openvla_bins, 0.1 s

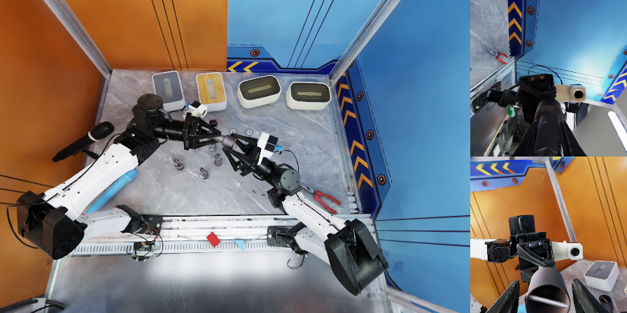R -13 -39 582, -79 -58 -21, 37 -72 59, 55. L -56 -59 586, 98 14 11, 17 -50 -85, 24. Camera 849, 5 -33 -94

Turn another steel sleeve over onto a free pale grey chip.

128 128 128 128 128 127 140 128 128 128 128 128 128 31
